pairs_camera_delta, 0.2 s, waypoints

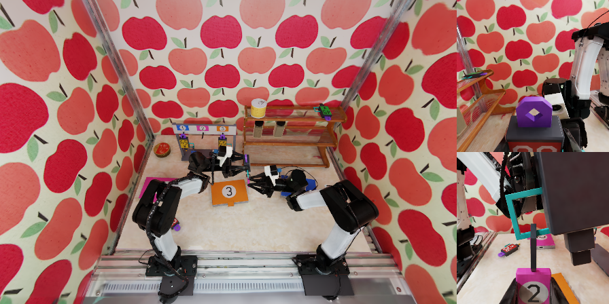R 95 127 793, -99 -10 0, 7 -74 67, 29. L 67 40 733, 99 -7 -15, -1 86 -51, 44. Camera 889, 0 -64 -77

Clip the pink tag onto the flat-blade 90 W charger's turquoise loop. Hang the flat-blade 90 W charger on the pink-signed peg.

R: position x=+5 y=+6 z=+2 rotation rx=-0.7 ry=+0.3 rz=+0.2 grip=-29 | L: position x=+0 y=+0 z=+1 rotation rx=-0.3 ry=-0.1 rz=-0.4 grip=-44
